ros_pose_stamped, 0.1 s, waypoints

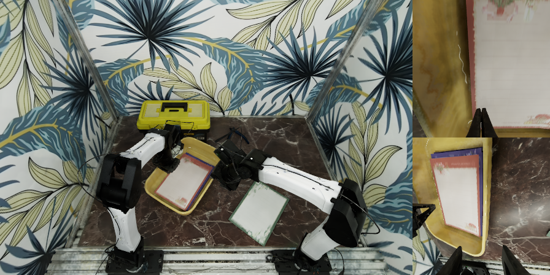R 251 3 163, 22 39 -89, -45 -77 -45, 47. L 342 213 69, -2 0 -100, -49 -87 1, 0. Camera -112 55 883, 62 -1 -78, -1 -100 1
right_pose: {position: {x: 0.2515, y: 0.0034, z: 0.1631}, orientation: {x: -0.940, y: 0.254, z: -0.056, w: 0.223}}
right_gripper: {position: 0.0467}
left_pose: {position: {x: 0.3424, y: 0.2129, z: 0.0693}, orientation: {x: 0.967, y: -0.256, z: -0.008, w: 0.003}}
left_gripper: {position: 0.0000}

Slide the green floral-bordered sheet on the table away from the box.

right_pose: {position: {x: 0.2513, y: 0.0041, z: 0.1626}, orientation: {x: -0.940, y: 0.252, z: -0.052, w: 0.222}}
right_gripper: {position: 0.0472}
left_pose: {position: {x: 0.3458, y: 0.2055, z: 0.0618}, orientation: {x: 0.967, y: -0.256, z: -0.011, w: -0.003}}
